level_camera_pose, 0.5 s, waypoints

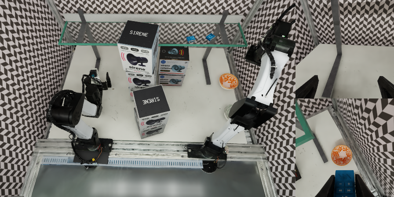R 501 612 524, 27 84 47, 88 -1 -47, 28. L -281 791 561, -9 10 99, 100 3 9, 94. Camera 919, 0 89 46, 100 0 0
R625653381527584547588499453028 L430698390491510599600503509094

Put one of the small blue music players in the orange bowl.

R625678374519588543592499461024
